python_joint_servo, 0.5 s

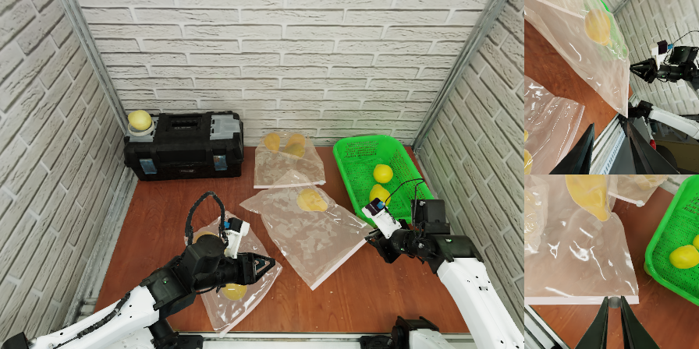R joints 0 54 45 -48 -22 -33, 246 -244 165, 50 37 -78, 62 -78 3, 16. L joints -49 47 28 -7 16 -49, 163 45 191, 35 -84 -42, -35 -54 77, 42. Camera -126 51 887, 63 0 -77, 1 -100 0
right.servo_j([-0.008, 0.951, 0.789, -0.833, -0.392, -0.583])
right.gripper.move(0.016)
left.servo_j([-0.852, 0.813, 0.485, -0.121, 0.282, -0.863])
left.gripper.move(0.042)

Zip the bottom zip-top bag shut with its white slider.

right.servo_j([0.142, 0.960, 0.858, -0.854, -0.285, -0.387])
right.gripper.move(0.000)
left.servo_j([-0.885, 0.730, 0.315, 0.162, 0.209, -1.190])
left.gripper.move(0.046)
